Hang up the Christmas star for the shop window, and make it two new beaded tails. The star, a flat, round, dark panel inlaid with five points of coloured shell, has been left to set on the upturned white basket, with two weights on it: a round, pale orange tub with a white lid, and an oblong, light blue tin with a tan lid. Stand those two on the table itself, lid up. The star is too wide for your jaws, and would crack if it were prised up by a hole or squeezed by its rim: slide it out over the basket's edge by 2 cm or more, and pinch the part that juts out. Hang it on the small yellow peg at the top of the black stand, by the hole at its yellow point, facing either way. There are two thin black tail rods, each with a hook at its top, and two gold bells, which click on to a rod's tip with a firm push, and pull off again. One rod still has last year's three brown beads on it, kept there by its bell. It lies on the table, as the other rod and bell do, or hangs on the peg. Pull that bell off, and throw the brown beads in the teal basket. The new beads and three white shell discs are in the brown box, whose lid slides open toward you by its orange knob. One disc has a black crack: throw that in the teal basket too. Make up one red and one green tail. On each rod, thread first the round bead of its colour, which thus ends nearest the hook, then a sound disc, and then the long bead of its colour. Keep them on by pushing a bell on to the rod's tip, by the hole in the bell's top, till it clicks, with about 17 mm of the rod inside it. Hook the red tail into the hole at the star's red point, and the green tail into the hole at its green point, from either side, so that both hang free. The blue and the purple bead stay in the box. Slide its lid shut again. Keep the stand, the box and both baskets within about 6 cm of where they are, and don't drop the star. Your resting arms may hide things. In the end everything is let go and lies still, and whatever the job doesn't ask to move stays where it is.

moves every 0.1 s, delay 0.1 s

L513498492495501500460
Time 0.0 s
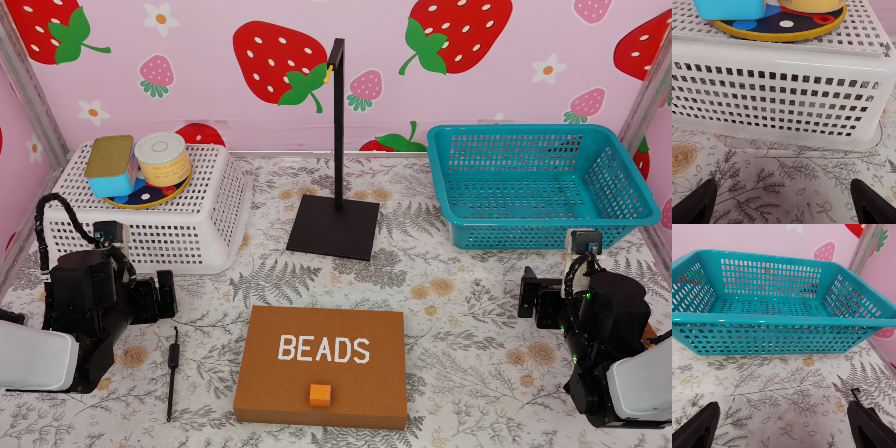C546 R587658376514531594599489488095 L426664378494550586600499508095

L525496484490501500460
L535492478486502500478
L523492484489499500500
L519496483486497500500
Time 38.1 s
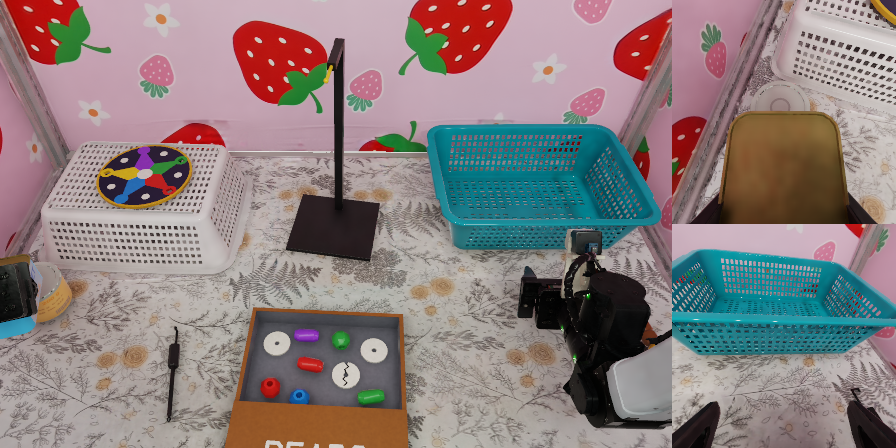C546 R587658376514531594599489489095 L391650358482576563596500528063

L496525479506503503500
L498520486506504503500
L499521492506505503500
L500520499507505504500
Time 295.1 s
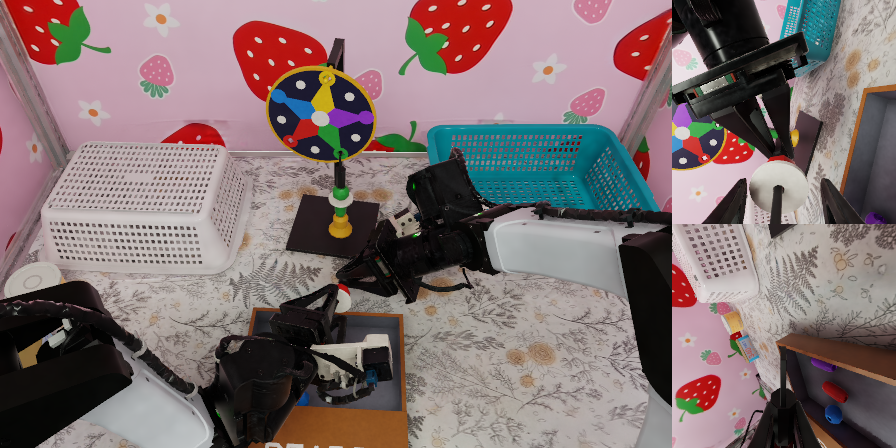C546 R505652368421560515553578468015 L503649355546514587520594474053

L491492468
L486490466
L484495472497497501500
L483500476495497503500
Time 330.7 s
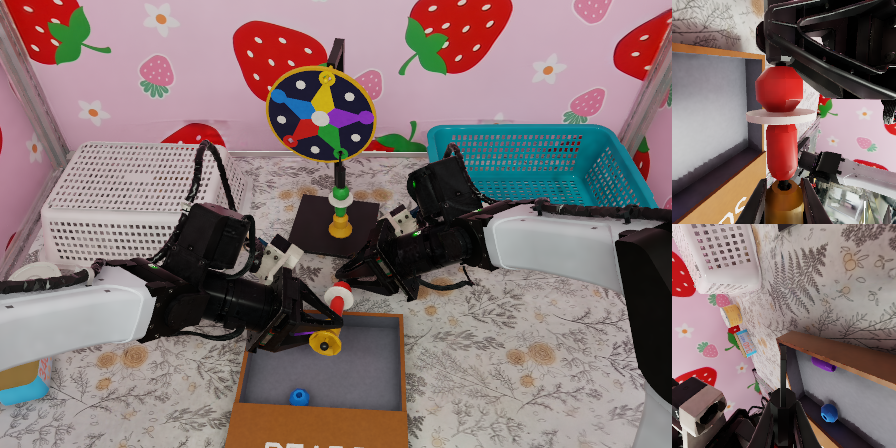C546 R504652368420559512554580473014 L502647344586550505550413503024

hold
R499501497 L500500504500499499500
R498500495498499501490 L500500505501499499500
R499501496 L501500507
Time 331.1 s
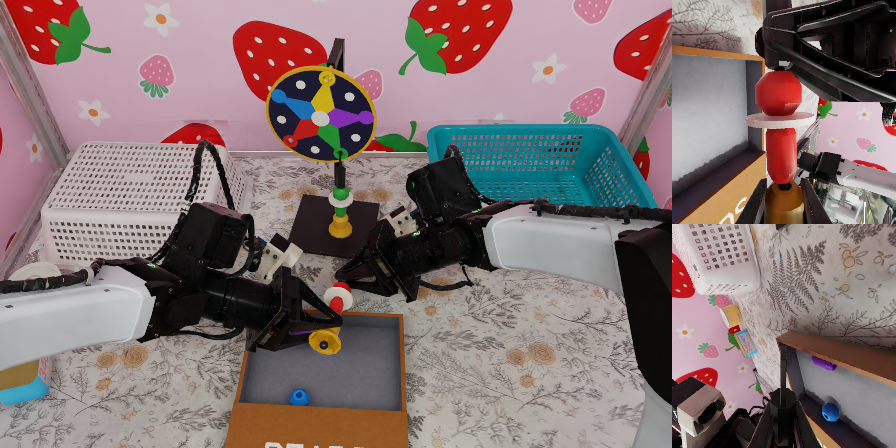C546 R504652368420559512554579472015 L502647345586550505550413503024

R499501496 L502501508501499500500
R500501497 L502501509
R500501497 L502501511
R500501497 L502501510
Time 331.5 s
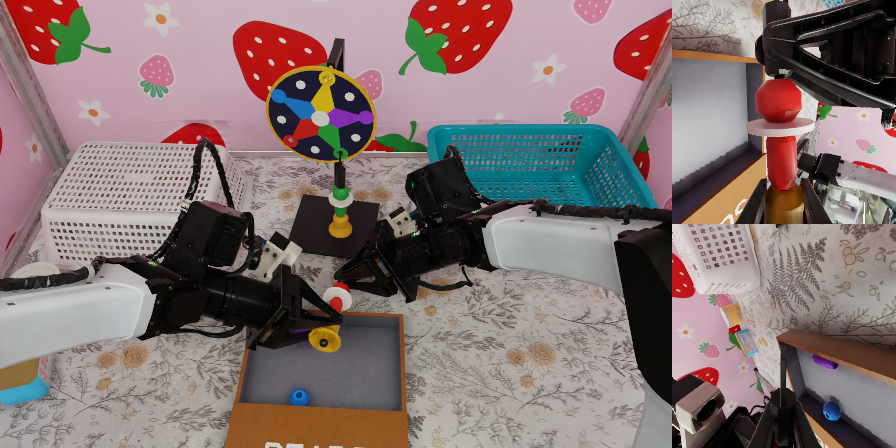C546 R504652367420558511554579471014 L502647346586550506550413503024

R500501497 L502501508
R500501497 L501501505
R500501497 L501501505
R500501497 L501501505
R500501497 L501501505
R500501497 L501501505
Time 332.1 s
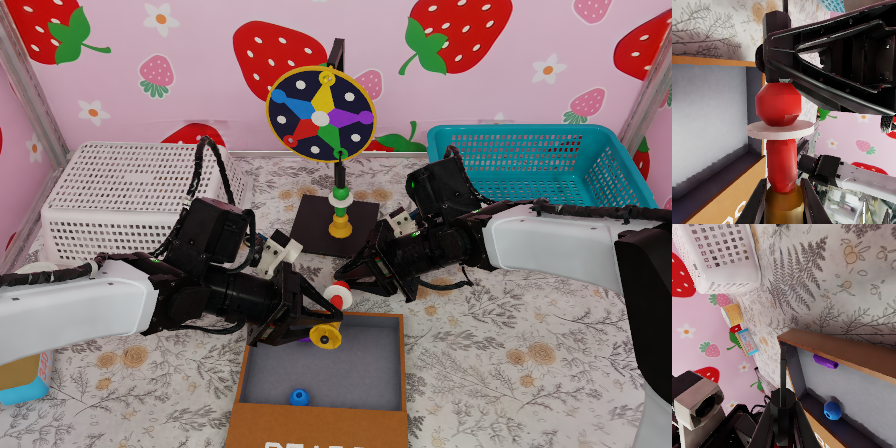C546 R504652367419558511553579471014 L502647347586550506550413503024

R500501497 L501500505
R500501497 L501500505
R499501497 L500500504
R499501497 L500500504503499500500
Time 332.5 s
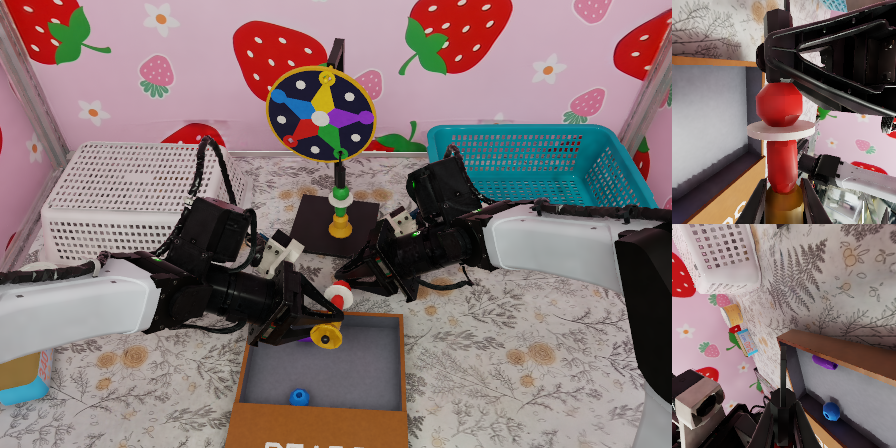C546 R504652368420558512554580472014 L502647347586550505550413503024

R499501496 L500500504503499500500
R499501496 L500500504
R499501496 L500500503
R499501496 L500500503
R499501496 L500499503
R499501496 L500499502
R499501496 L500499502
R499501496
R499501496
